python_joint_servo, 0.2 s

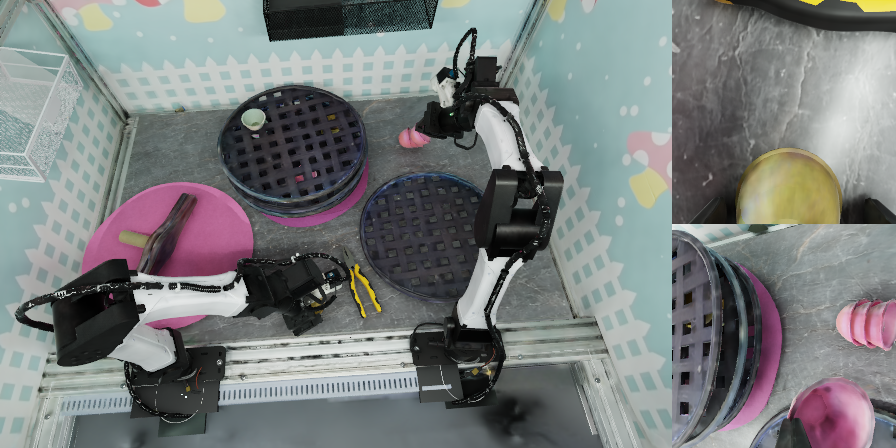R joints -6 110 96 -47 -33 1, 478 -271 178, 48 48 -74, 13 -87 -48, 1. L joints -70 88 41 -22 -1 0, 111 17 14, 14 -33 -94, -93 -37 -1, 78. Camera -139 -50 899, 46 -1 -89, -6 -100 -2
right.servo_j([-0.109, 1.920, 1.683, -0.819, -0.578, 0.025])
right.gripper.move(0.001)
left.servo_j([-1.224, 1.534, 0.715, -0.383, -0.019, -0.001])
left.gripper.move(0.078)

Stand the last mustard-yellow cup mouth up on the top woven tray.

right.servo_j([0.093, 1.793, 1.628, -0.920, -0.303, 0.023])
right.gripper.move(0.000)
left.servo_j([-1.214, 1.551, 0.711, -0.350, -0.017, 0.000])
left.gripper.move(0.079)
